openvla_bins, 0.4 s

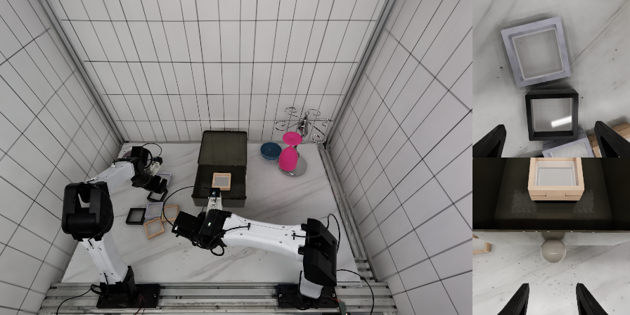R -66 207 762, 2 -3 100, 100 2 -2, 50. L -366 133 988, 6 43 90, 96 23 -18, 91. Camera 902, 0 -65 -76

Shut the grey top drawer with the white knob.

128 128 128 128 128 128 139 128 128 128 128 128 128 254
